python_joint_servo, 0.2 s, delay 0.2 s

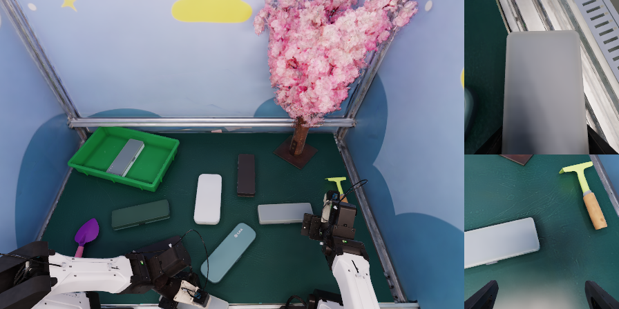R joints -11 49 26 -24 0 -2, 253 -357 101, 65 -14 -75, -20 -98 0, 92. L joints -64 79 24 -9 25 41, 48 41 14, -20 -54 -82, -93 36 -1, 71. Camera -132 -54 891, 65 -2 -76, -1 -100 2
right.servo_j([-0.190, 0.856, 0.450, -0.420, -0.006, -0.027])
right.gripper.move(0.092)
left.servo_j([-1.124, 1.380, 0.426, -0.149, 0.435, 0.712])
left.gripper.move(0.071)

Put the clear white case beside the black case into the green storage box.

left.servo_j([-1.110, 1.315, 0.458, -0.282, 0.459, 0.719])
left.gripper.move(0.059)
